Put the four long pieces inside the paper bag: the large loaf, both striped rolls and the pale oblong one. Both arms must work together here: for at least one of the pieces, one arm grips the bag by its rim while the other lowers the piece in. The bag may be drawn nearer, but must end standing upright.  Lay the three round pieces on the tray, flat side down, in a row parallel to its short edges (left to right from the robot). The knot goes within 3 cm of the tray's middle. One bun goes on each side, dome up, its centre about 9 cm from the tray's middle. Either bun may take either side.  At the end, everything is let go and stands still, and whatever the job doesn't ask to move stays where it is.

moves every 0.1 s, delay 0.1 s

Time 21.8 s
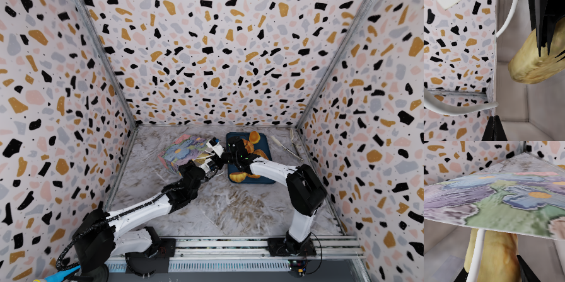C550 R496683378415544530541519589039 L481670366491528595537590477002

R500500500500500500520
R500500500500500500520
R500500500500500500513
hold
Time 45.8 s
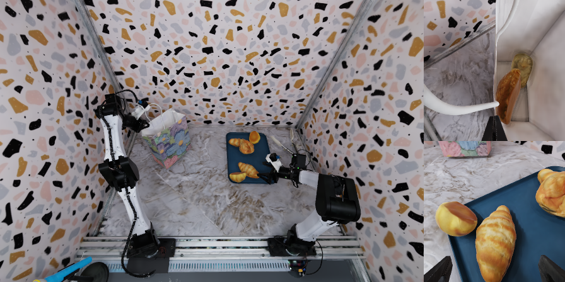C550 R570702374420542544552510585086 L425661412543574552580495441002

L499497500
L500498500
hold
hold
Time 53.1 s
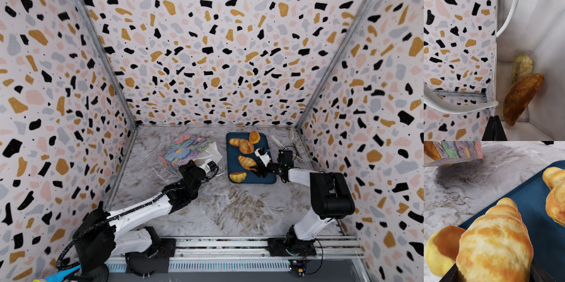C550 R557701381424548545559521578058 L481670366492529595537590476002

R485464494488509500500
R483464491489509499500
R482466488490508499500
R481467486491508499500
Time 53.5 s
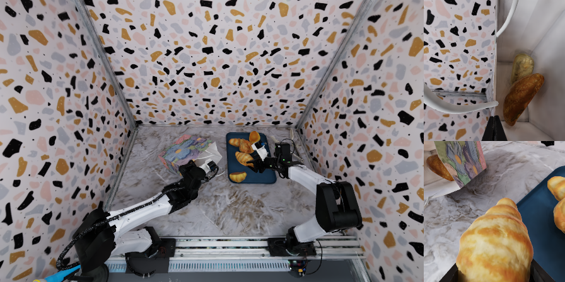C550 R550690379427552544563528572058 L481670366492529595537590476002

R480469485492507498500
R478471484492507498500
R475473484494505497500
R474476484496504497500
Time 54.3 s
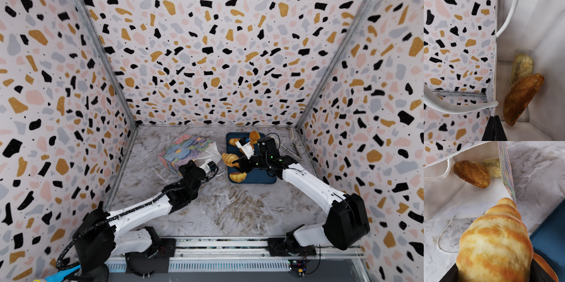C550 R530675367430561537566534567058 L481670365492529595537590476002

R464489497502498499500
R469494498502498499500
R471504508501499499500
R471510516501500499500
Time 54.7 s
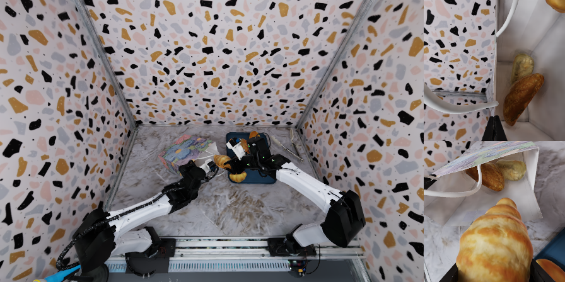C550 R520673363429562534563533571058 L481670365492529595537590476002

R469511519
R468511522503500500500
R472507523504500502500
R476503526505501503500
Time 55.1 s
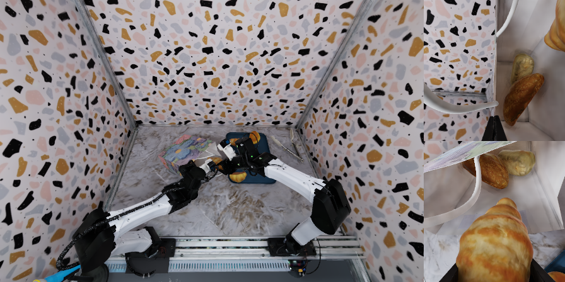C550 R510681367431566530563533570058 L481670365492529595537590476002

R480503524506501503500
R483501520506501503500
R485500518506501503500
R487498517505501503500
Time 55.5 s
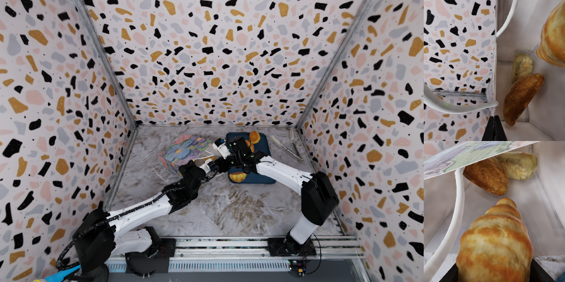C550 R507685370432566530563533570058 L481670365492529595537590476002

R489496515505501503500
R490496514505501503500
R490498513505500503500
R490500513504500502500
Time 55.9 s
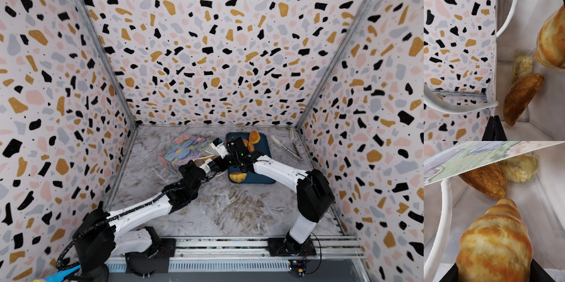C550 R505686372432566531563533570058 L481670365492529595537590476002

R490501513504500502500
R492498511504500502500
R493495509504500502500
R494493509505500503500
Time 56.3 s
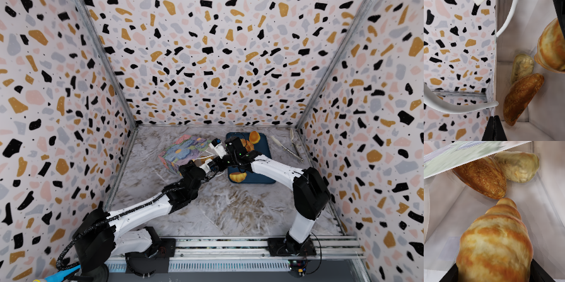C550 R504688373432567530563533570058 L481670365492529595537590476002

R494493509505500503500
R495495508504501502500
R496495508504500502500
R496496507503500502500
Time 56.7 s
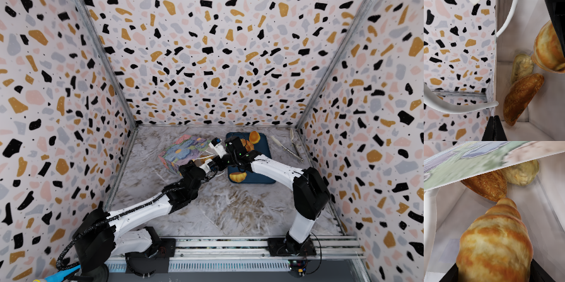C550 R503688374431566531563532570058 L481670365492529595537590476002

R497496506503500502500
R499497504
R500498502
hold
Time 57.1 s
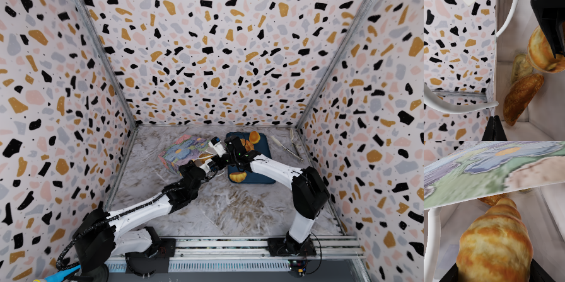C550 R502686376430563533562532571058 L481670365492529595537590476002

hold
R502501500
R501501499
hold
hold
hold
hold
hold
R501501499
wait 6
R501501499499500499517
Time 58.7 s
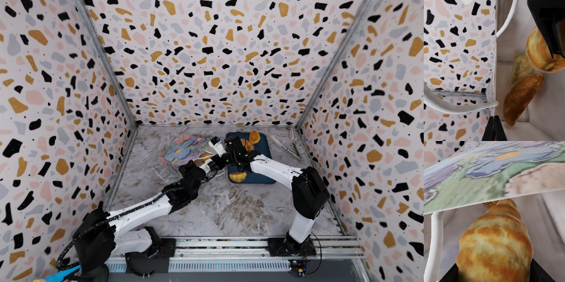C550 R502686376430563533562532571058 L481670365492529595537590476002

R501501499499500499517
R501501499500500499512
hold
hold
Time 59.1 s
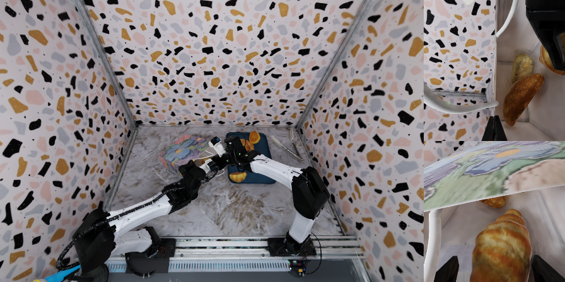C550 R502687376430564533563532571074 L481670365492529595537590476002

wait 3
R501501499499500500500
R501503497498500499500
R512497491498501498500
R522491485498502497500
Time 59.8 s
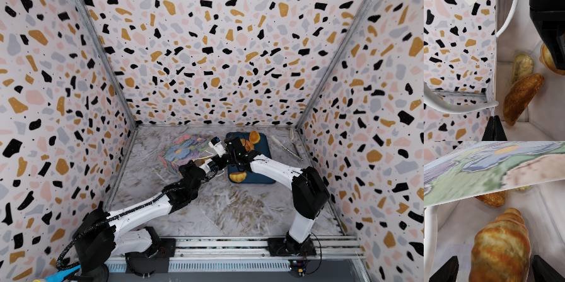C550 R502688375431565533563531571074 L481670365492529595537590476002

R534485486499506496500 L501503499499501501500
R541479489500509496500 L503506498497502501500
R538482497500509496500 L503507498497503501500
R540490505499513494500 L501506500494504499500
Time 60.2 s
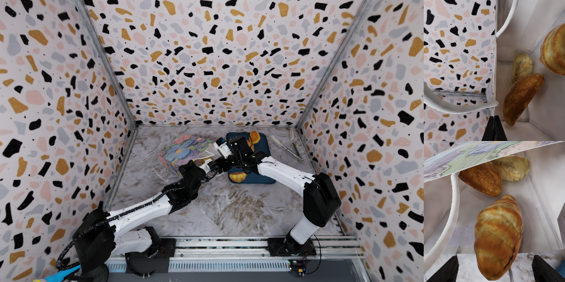C550 R512681371435566537568529567074 L481670365492529595537590476002

R542498511498515493500 L499505501492505498500
R540500512498516492500 L499505502490505497500
R543498516498518492500 L495500506488505494500
R543495518499519492500 L492496510487505492500
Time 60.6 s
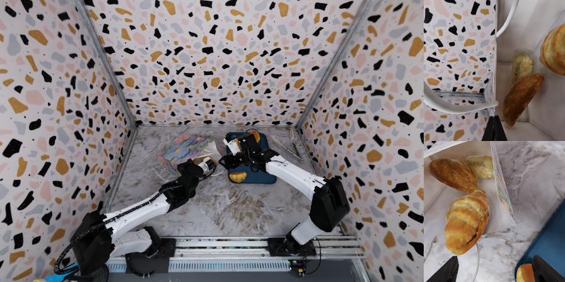C550 R522681375445571543577524559074 L480668367493531595539588474002

R537493518499517494500 L492497509487506492500
R537489522500518494500 L491496509487506491500
R537488525501519494500 L491495509486506490500
R534490523501517495500 L493497508487506491500
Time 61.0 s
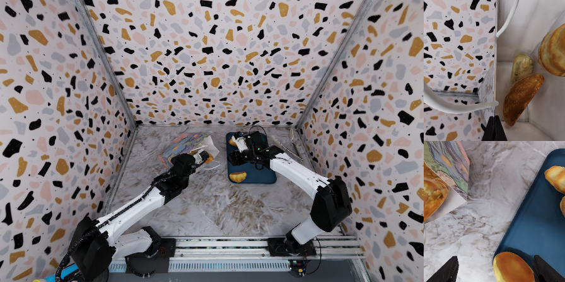C550 R533681380458576550587518545074 L474664371496539592547582467002

R535496525500518494525 L492497509487506490500
R536502527498519493525 L493497509487506490500
R532504527498518493513 L494498509487506491500
R531509531497518493500 L494498509487506491500
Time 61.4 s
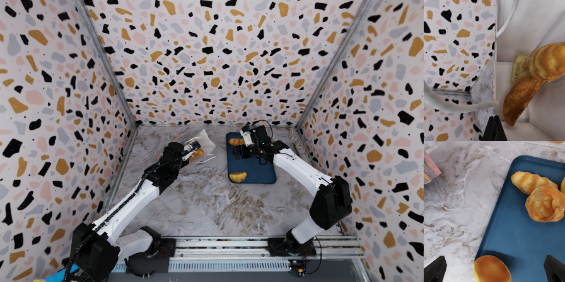C550 R543678388472577557594512531098 L467660376500546589556573462002

R530513533497517493500 L494499509487507491500
R529513535498517494500 L493498508487507490500
R526518536498516494500 L493499508488507490500
R523521537498514495500 L493500508488507490500
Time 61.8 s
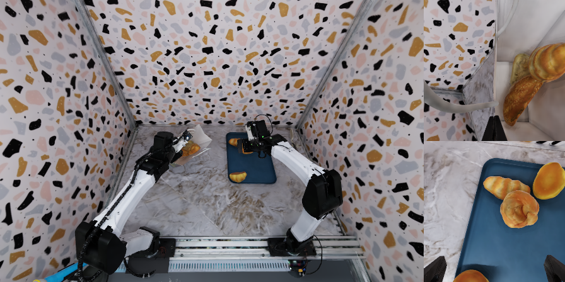C550 R552681398486580559598506516098 L461657382505553585563564456002

R519523538498513496500 L493500508488507490500
R516529536497511497500 L490500510487507489500
R513532534498509497500 L487500512486507488500
R509525525499507498500 L493501507488507490500
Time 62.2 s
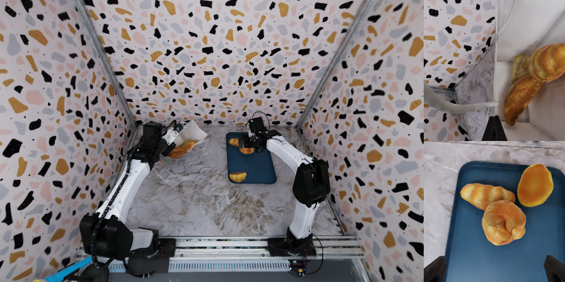C550 R556689408495582557600501506098 L454656387510559580570553452002

R506522518499505499500 L492502508487507490500
R505518515500505500500 L489503509487507489500
R504511514501504500500 L485504514485507487500
R504507512502504500500 L482505515485507486500
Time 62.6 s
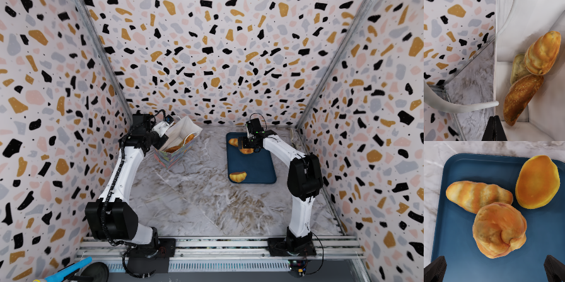C550 R558697412499584554600499504098 L445656395518566573577536448002

R503503509502504500500 L483506513485507486500
R503500509502503501500 L484507512486508486500
R503501508502503501500 L486510509485508485500
R502501507502503501500 L487511507485508485500
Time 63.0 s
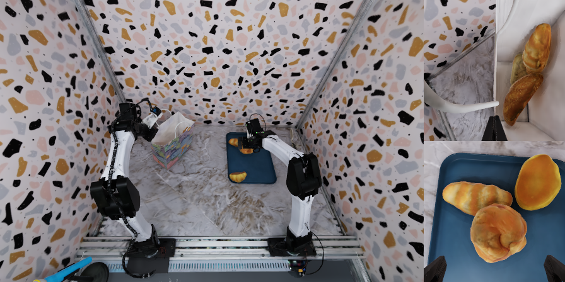C550 R558698413499584554600499503098 L436658402526572565582519446002

R502502506501503501500 L489509506486509487500
R501502504 L493506504489509489500
R501501503 L497503502491509491500
L502501497494509494500
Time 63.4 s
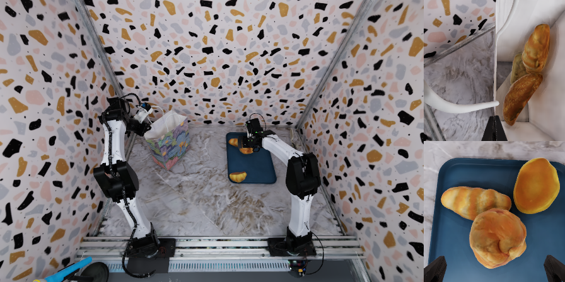C550 R558698414500583555600500501098 L427661408536575556584500447002

L504499498497508497500
L505499498499508498500
L505497500500508499500
L504497501500508499500
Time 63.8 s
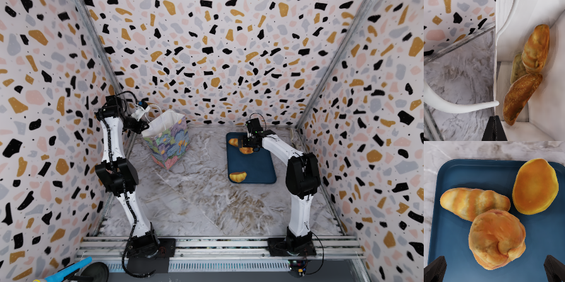C550 R559698415500583556600500500098 L425661410538575554584495446002

L505497502501508499500
L504497503502508500500
L504496504503507500500
L504496503504507501500
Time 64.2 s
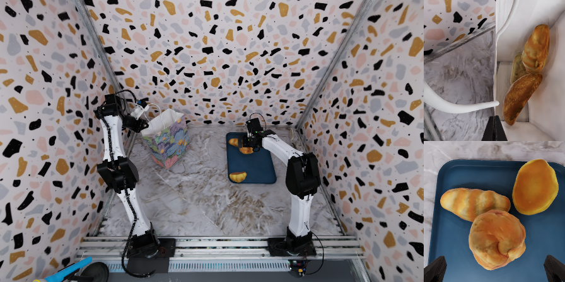C550 R559698415500583556600500500098 L424661411540575553584493446002

L505496502504507501500
L505496501504507501500
L505496501504507501500
L505496501504507501500
L506496501504507501500
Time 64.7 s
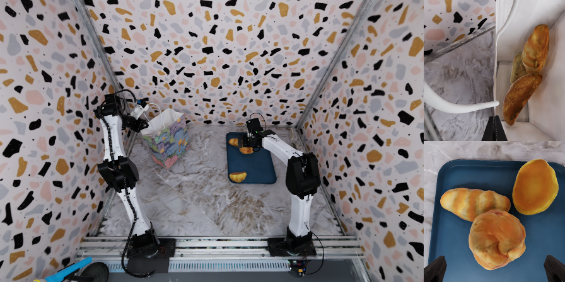C550 R559698415500583556600500500098 L423661412540575552584493446002

L506496501504507501500
L505496501503506501500
L504495501503504501500
L503495500
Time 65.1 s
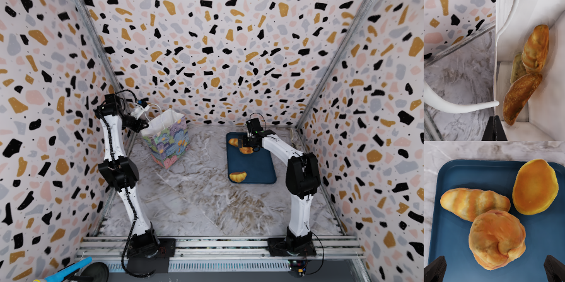C550 R559698415500583556600500500098 L424661412542575552581495442002

L502496499
L501496499
L501495499
L500494499
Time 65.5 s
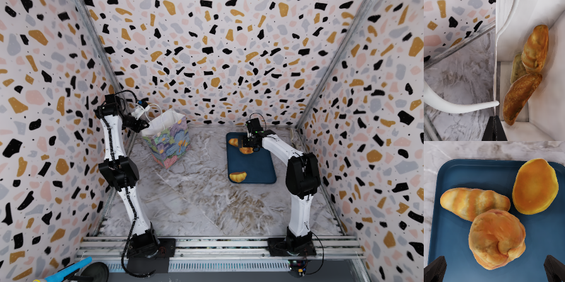C550 R559698415500583555600500500098 L424662412543574552580495441002

L500494499
L500495498
L500495499
L500495499
L499495500
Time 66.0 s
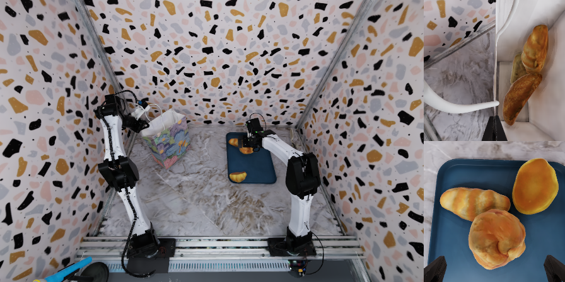C550 R559698415500583555600500500098 L424661412543574552580495441002

L499496500
L499496500
L499496500
L499496500
L499497501
L499498501
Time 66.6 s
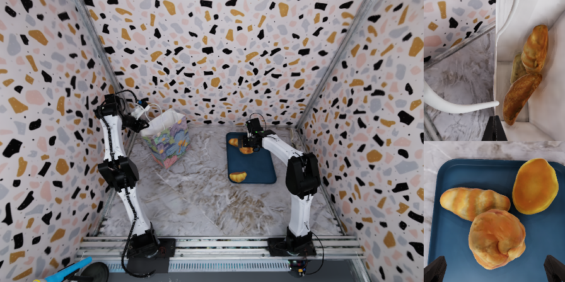C550 R559698415500583555600500500098 L424661412543574552580495441002

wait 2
L500502500
hold
R499509506502496500500
R498518513503493500500
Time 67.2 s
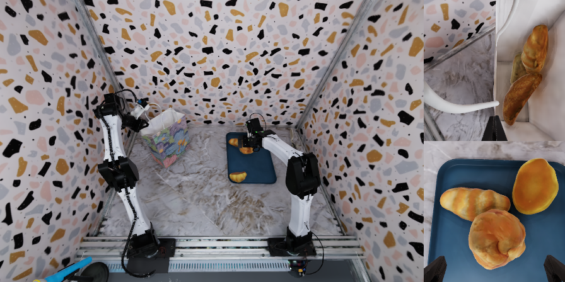C550 R559698415500583556600500501098 L424660412542574553581496441002

R499528515503493500500
R500536513501494501500
R500533507499495501500
R498527505499496501500
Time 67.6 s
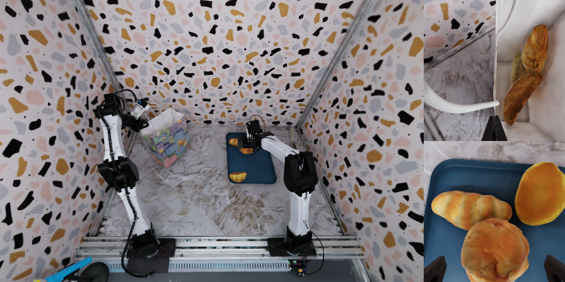C550 R559706419498583556600499505098 L424660412542574553581496441002

R497520504500497501500
R497518503
R498518501
R498517500
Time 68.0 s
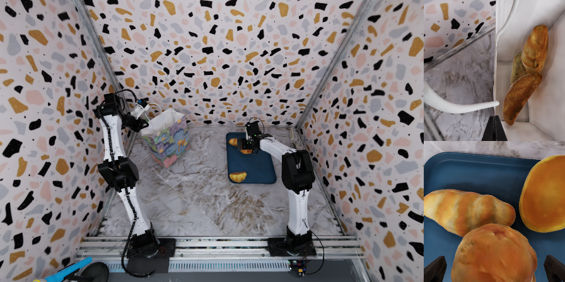C550 R559710421498582557600499506098 L424660412542574553581496441002

R499517499
R499517499
R499516498
R499516498498498501500
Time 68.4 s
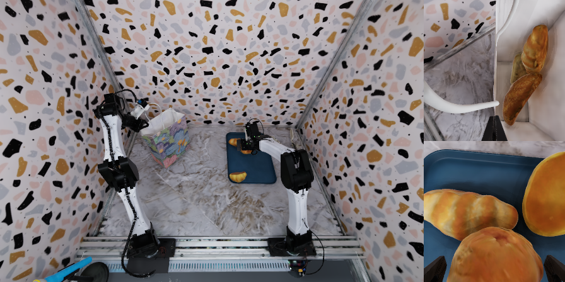C550 R559712421498582557600499506098 L424660412542574553581496441002

R499515498498498501500
R500513498
R499510498
R499507498
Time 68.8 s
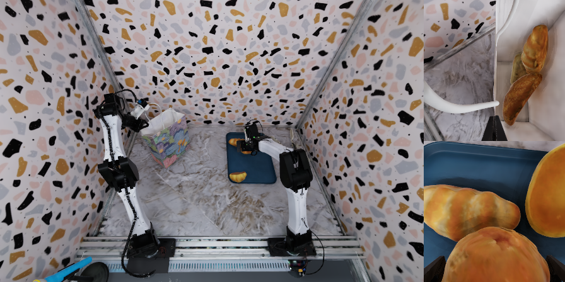C550 R559714421498583556600498507098 L424660412542574553581496441002

R499507498
R499507498499499501494
R499507498499499501494
R499507497499499501488
R500506497499499501488
